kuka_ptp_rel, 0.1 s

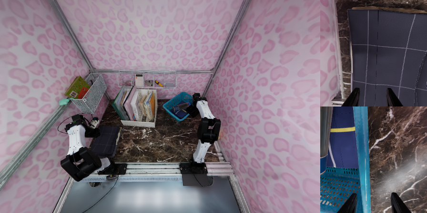R joints -6 110 97 -66 -6 44, 408 -331 134, 19 8 -98, -75 -63 -20, 47. L joints 37 73 64 -67 4 37, 212 445 153, 23 8 -97, 0 -100 -8, 37. Camera -120 -58 884, 64 0 -76, -1 -100 -1

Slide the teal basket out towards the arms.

R: PTP_REL {A1 0.14, A2 0.26, A3 -1.55, A4 1.98, A5 0.07, A6 0.31}
R: GRIP(46.9)
L: GRIP(37.3)
